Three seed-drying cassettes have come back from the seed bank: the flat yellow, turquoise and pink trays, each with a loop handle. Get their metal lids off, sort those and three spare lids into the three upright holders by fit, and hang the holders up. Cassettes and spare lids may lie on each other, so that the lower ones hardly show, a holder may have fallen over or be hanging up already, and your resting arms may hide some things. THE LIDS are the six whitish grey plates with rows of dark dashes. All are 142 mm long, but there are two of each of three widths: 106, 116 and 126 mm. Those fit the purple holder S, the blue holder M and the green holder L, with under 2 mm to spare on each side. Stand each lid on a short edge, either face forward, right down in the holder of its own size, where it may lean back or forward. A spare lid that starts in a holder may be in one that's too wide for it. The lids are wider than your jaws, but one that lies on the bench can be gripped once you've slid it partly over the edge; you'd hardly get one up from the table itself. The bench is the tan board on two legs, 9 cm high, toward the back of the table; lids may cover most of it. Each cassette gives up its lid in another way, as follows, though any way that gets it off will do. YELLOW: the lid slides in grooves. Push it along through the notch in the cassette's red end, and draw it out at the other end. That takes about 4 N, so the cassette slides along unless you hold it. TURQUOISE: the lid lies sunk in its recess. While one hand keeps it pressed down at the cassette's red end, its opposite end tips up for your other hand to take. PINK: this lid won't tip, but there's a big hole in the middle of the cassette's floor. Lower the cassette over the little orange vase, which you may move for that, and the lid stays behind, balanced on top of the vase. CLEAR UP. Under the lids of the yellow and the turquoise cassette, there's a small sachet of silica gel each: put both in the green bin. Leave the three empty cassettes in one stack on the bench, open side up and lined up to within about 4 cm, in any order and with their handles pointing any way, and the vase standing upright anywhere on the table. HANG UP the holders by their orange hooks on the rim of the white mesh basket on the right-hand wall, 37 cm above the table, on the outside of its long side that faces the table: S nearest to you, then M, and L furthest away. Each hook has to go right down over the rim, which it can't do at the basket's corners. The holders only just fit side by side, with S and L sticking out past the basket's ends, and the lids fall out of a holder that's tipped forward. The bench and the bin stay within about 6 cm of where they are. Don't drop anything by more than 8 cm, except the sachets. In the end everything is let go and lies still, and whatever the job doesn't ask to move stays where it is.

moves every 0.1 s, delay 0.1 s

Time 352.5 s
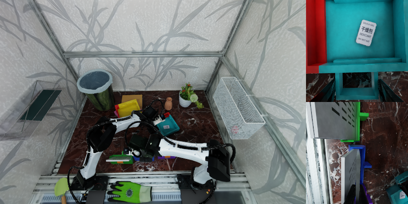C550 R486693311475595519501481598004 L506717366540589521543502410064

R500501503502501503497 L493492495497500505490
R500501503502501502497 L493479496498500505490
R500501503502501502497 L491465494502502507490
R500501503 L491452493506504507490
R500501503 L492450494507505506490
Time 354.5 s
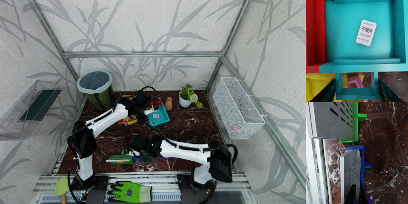C550 R486693311474594521503479598004 L485682371522590538533530411064

L470445518513499500490
L468445517513499500490
L463442519514499500490
L468447516513499499490
L467446515514499500490
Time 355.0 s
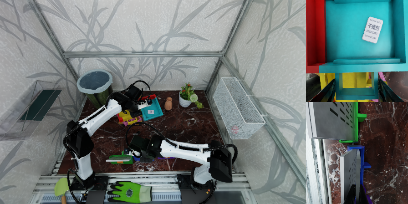C550 R486693311474594521503479598004 L476676377517588544534536413064

L467445515514500500490
L462443518515499501490
L469447515514499500490
L468445514515499500490
L468444514515499501490
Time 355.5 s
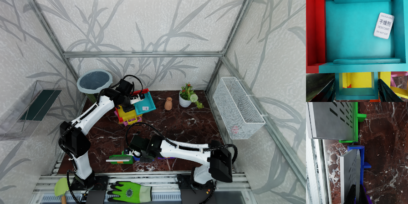C550 R486693311473594521503479598004 L463669385512585551535544417064

L462440516516499501490
L469444513515499500490
L467444512516499501490
L467443511516499502490
L462439515517499502490
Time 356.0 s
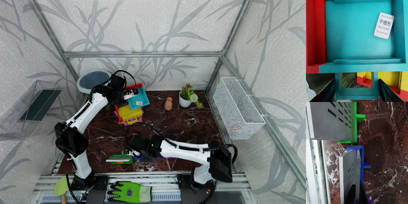C550 R486693312473594522503478597004 L452663391508582556534551421064

L469443511516499500490
L467443511517499501490
L467444510517500502490
L463439514518499502490
L459433516520498502490
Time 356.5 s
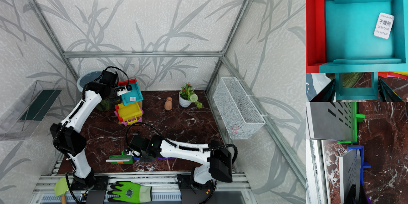C550 R486693312473594522503478597004 L441657396504579561533557425064

L459432517521499502490
L460437516520499502490
L461440516520500503490
L461439517520500503490
L465442516520500503490
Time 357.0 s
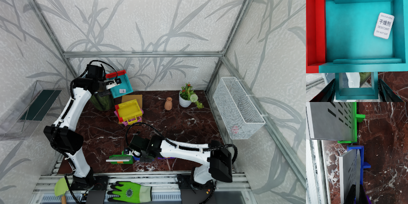C550 R486693312473594522503478597004 L424646402496571570533567434064

L476448513517501502490
L481456512516502502490
L483459511514502502490
L483460511514502501490
L483460510514501501490
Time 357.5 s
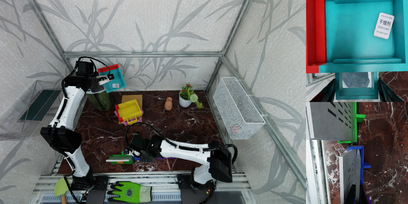C550 R486693312473594522503478597004 L414639406493565576531574440064

L486460508514501501490
L489460506514501501490
L491459507514501501490
L490460507514501501490
L490460506514501500490
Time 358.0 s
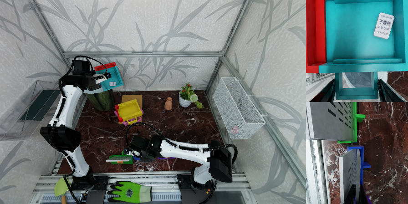C550 R486693312473594522503478597004 L410638408491563577530576442064

L489461505514501500490
L492462504513501500490
L495463504512501500490
L498464503512502500490
L498465502512502500490
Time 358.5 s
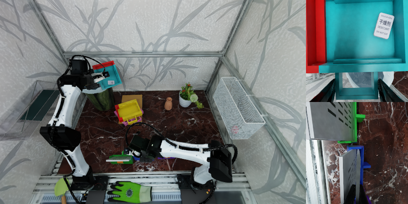C550 R486693312473594522503478597004 L407636410490561579530577444064

L498465501511501500490
L498466501511501500490
L498468500510501500490
L498475499508501500490
L499482497506500500490
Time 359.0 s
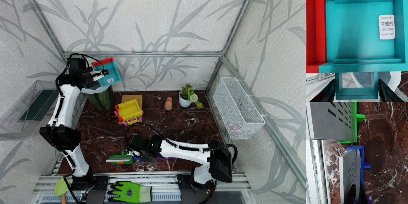C550 R486693312473594522503478597004 L407632411491556582529580448064

L500485495504500500490
L501488495
L501494496
hold
L500503500
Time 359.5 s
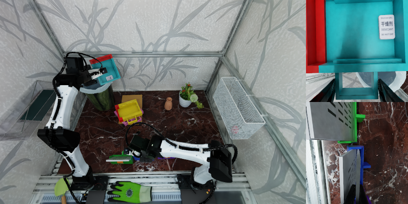C550 R486693312473594522503478597004 L406627410491552585529583452064

L500504500
L500504500
L500504500
L500504500
L500504500
L500504500
L500504501
L500503500
L487498506502499501490
L474493512504498503490
L462488517507497504490
L470490516506498504490
L472491520507499504490
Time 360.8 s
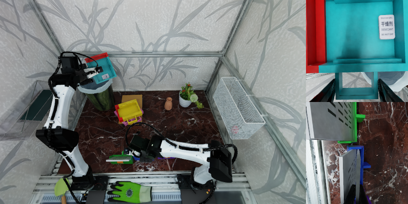C550 R486693312473594522503478597004 L398625411487549586529585456064

L472492523507500505490
L465490526508500506490
L471492521507499505490
L470492520507499505490
L470491521508500505490
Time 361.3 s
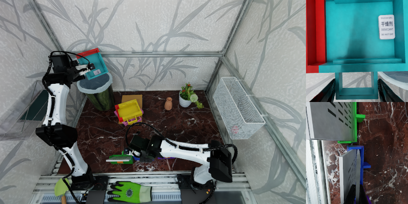C550 R486693312473594522503478597004 L386621416482541589526590464064

L464489525510500506490
L470494521508499505490
L469493518509497507490
L469490518511497509490
L478490513514497512490
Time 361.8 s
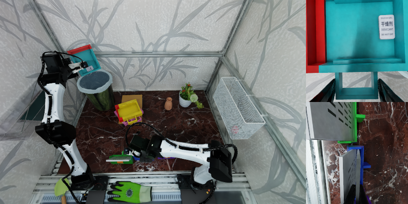C550 R486693312473594522503478597004 L374618421477531592521594473064

L486497508515498514490
L497498500517498516490
L505475493524499519490
L508454488531499521490
L511446486534500522490
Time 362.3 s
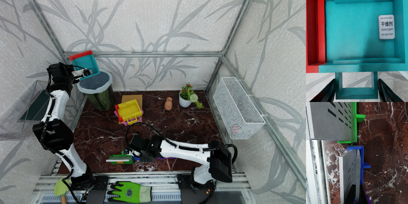C550 R486693312473594522503478597004 L370628422473520594507598481064

L514450487533500522490
L514459487531500521490
L513467487530500521490
L513471485529500520490
L514471482529500520490
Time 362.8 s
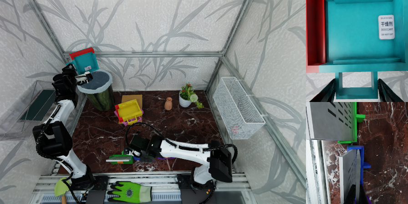C550 R486693312473594522503478597004 L374623419475485596484598511064

L516472482530500520490
L516479484528501520490
L514488487524501518490
L511499492518500514490
L508505494515500512490
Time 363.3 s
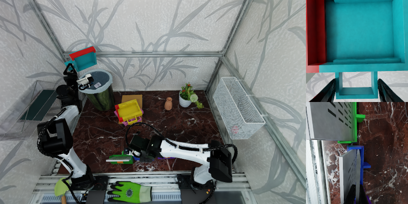C550 R486693312473594522503478597004 L379616412483452586463584540064

L507506495514500511490
L506509495513500510490
L503512497510499507490
L500514499507499504490
L498513502503499501490
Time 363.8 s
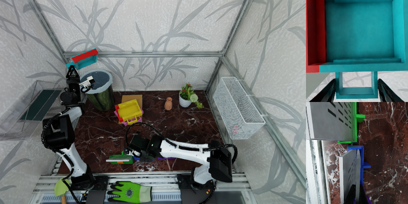C550 R486693312473594522503478597004 L382615409491435576454570554064

L498513504
L497515507
L496517509496499499490
L496519510496499499490
L496518510495499498490
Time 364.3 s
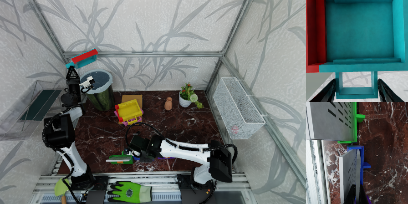C550 R486693312473594522503478597004 L382614408493432572453566558064

L496514508496499499490
L497507504
L498502502
L498500501
hold
hold
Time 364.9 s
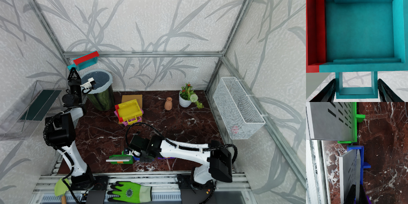C550 R486693312473594522503478597004 L382618410492434575453569555064

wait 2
L499498499
L499498499
L499498499
L499498499
L497497501499499496490
L494496502496499493490
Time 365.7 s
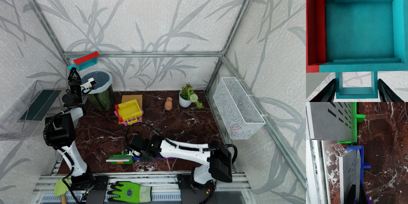C550 R486693312473594522503478597004 L382619410491435576453569554064

L493494505491500488490
L494488506488501485490
L495481504486502483490
L496476503486503482490
L495477505486502481490
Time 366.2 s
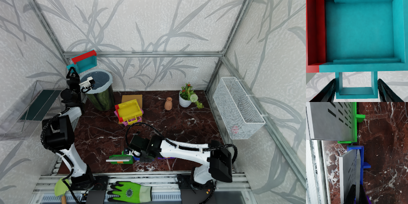C550 R486693312473594522503478597004 L377621414481451585462583540064

L495480507485502480490
L497487504487500477490
L501491499488498475490
L511494493492496474490
L520492488495496473490
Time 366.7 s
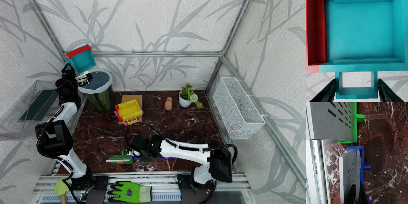C550 R486693312473594522503478597004 L374621417469475592484596521064

L527489483498495473490
L528486479500494473490
L530484476502494473490
L531485474502493473490
L532487473502493472490
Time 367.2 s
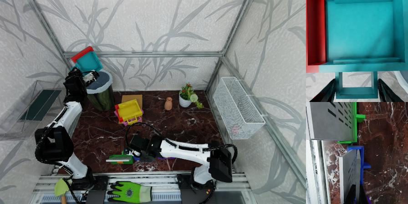C550 R486693312473594522503478597004 L384626413457498590512599509064

L533490473502492472490
L534493472503492472490
L534497472503492472490
L534500472502492472490
L534502472502491472490
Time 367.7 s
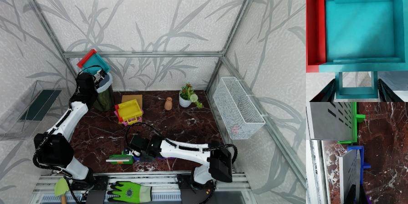C550 R486693312473594522503478597004 L399631406452517586540591505064

L523496477504492478490
L522499477503492478490
L524502476503492478490
L522499479503493480490
L527503479503494480490
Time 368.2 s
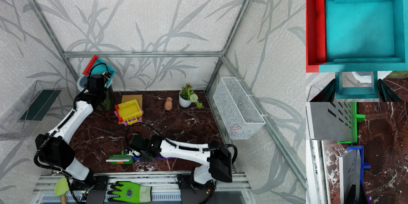C550 R486693312473594522503478597004 L411637399451532581561579506064

L527509479501493479490
L524509481501493481490
L527512482500493481490
L528518482498492481490
L528520484497492482490
